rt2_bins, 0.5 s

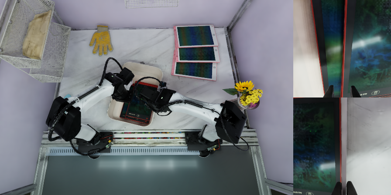R 176 -39 82, 22 7 -97, -24 -96 -13, 5. L 207 122 63, -7 -15 -99, -23 -96 16, 20. Camera -45 4 911, 30 1 -95, -1 -100 -1

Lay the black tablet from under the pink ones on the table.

0 128 128 139 136 122 130 254 128 125 104 130 128 128 202
